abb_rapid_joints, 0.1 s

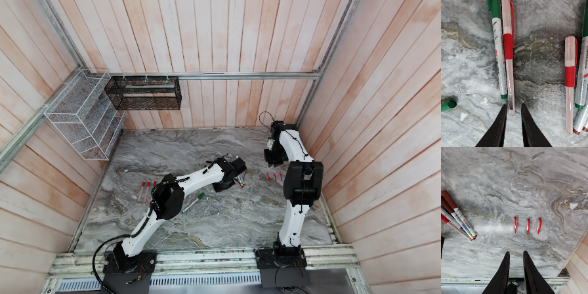R joints -3 115 102 -77 0 -2, 383 -325 114, -1 0 -100, -2 -100 0, 22. L joints -54 142 124 -68 -14 -78, 323 -71 19, 23 10 -97, 41 -91 1, 23. Camera -122 -56 889, 63 -2 -78, -3 -100 0
T_ROB_R: MoveAbsJ [-3.2,115.4,102.5,-77.3,0.4,-2.4], vmax, fine, tool0;
T_ROB_R: g_MoveTo 21.7;
T_ROB_L: MoveAbsJ [-53.6,142.3,124.0,-68.4,-14.2,-78.2], vmax, fine, tool0;
T_ROB_L: g_MoveTo 23.4;

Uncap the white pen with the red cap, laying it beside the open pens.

T_ROB_L: MoveAbsJ [-53.6,143.0,124.1,-68.7,-14.4,-77.7], vmax, fine, tool0;
T_ROB_L: g_MoveTo 23.7;
